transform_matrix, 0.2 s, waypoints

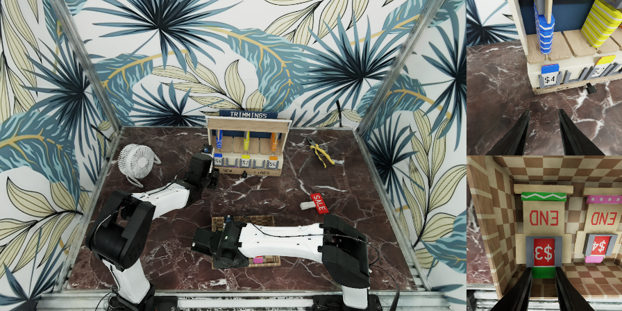R 131 47 47, 17 0 -99, 5 -100 1, 31. L 436 123 90, 75 -21 -63, -25 -97 2, 41. Camera -115 58 879, 62 -2 -78, -1 -100 2
right matrix: 0.984 0.049 0.170 0.131 0.049 -0.999 0.000 0.047 0.170 0.008 -0.985 0.047; gripper: 0.031
left matrix: 0.611 -0.248 0.752 0.436 -0.139 -0.969 -0.206 0.123 0.779 0.022 -0.626 0.090; gripper: 0.041

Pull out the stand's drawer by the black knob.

right matrix: 0.980 0.048 0.191 0.134 0.053 -0.998 -0.022 0.041 0.190 0.032 -0.981 0.039; gripper: 0.020
left matrix: 0.612 -0.248 0.751 0.436 -0.139 -0.969 -0.206 0.123 0.779 0.022 -0.627 0.090; gripper: 0.042
